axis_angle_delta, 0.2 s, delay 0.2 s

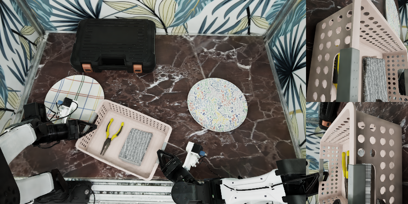R 119 -44 77, 74 56 -38, -14 -42 -90, 36. L 214 217 80, 32 -82 -48, -18 -55 82, 36. Camera -27 -10 800, 44 0 -90, 2 -100 0

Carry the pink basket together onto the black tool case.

right position: -0.1 0.6 0.4; rotation: 1.00 0.02 0.06 0.4; gripper: 3.6
left gripper: 3.6
